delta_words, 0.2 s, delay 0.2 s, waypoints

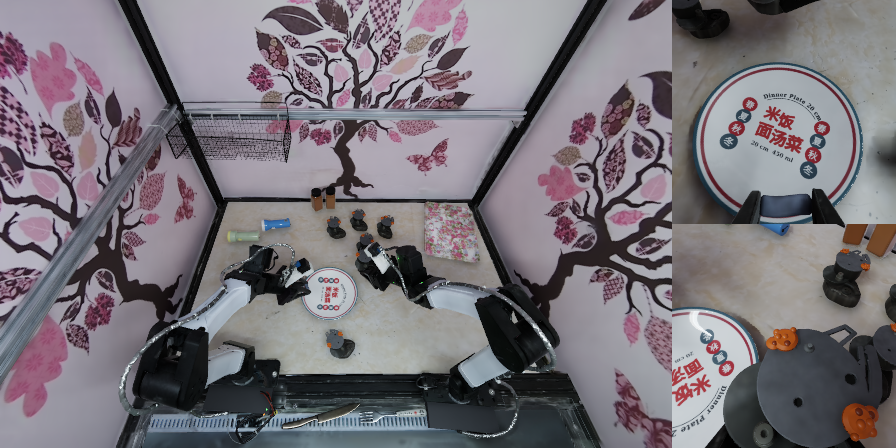R 117 798 462, -64 53 55, 64 -2 77, 55. L -91 790 385, 74 64 21, 31 -5 -95, 29. Camera 903, 1 78 63, 100 -1 0

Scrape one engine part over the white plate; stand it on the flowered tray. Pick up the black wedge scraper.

R left 71 down 26 near 77 tipnear 2 ccw 25 tipright 1 close 41 L right 12 up 26 near 1 tipaway 2 ccw 2 tipright 7 close 29
